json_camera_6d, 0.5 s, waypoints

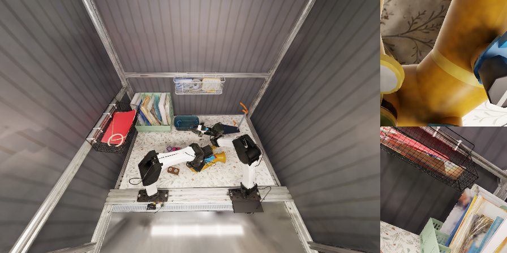R 3 9 810, -98 -19 -9, 18 -97 13, 22. L 38 288 788, 1 63 78, 79 47 -39, 25. Camera 897, -1 -63 -77
{"right": {"position": [0.003, 0.009, 0.810], "rotation": [0.108, -0.115, -0.987, 0.180, -0.975, 0.134], "gripper": 0.022}, "left": {"position": [0.038, 0.288, 0.788], "rotation": [0.609, -0.618, 0.497, 0.793, 0.468, -0.390], "gripper": 0.025}}

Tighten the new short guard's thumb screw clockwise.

{"right": {"position": [0.003, 0.009, 0.809], "rotation": [0.102, -0.115, -0.988, 0.182, -0.974, 0.132], "gripper": 0.022}, "left": {"position": [0.038, 0.291, 0.792], "rotation": [0.615, -0.614, 0.495, 0.788, 0.472, -0.395], "gripper": 0.000}}
